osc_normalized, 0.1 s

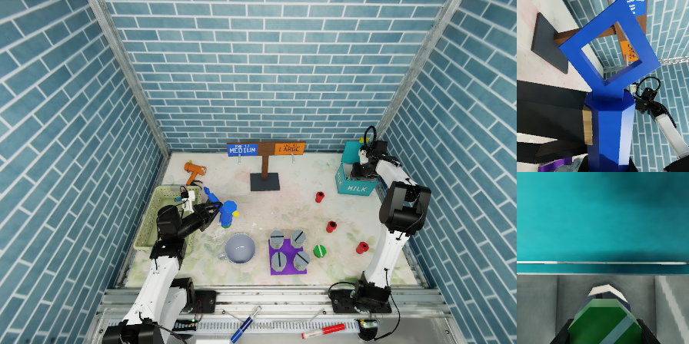R 524 -425 99, 51 -5 -86, -9 -100 0, 46. L 273 201 209, 70 -70 -17, -2 -26 97, 23. Camera -128 61 883, 64 -1 -77, 0 -100 1

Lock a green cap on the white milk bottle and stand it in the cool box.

[0.000, -0.001, 0.003, 0.000, 0.000, 0.000, 1.00, 0.000, 0.000, 0.000, 0.000, 0.000, 0.000, 1.00]
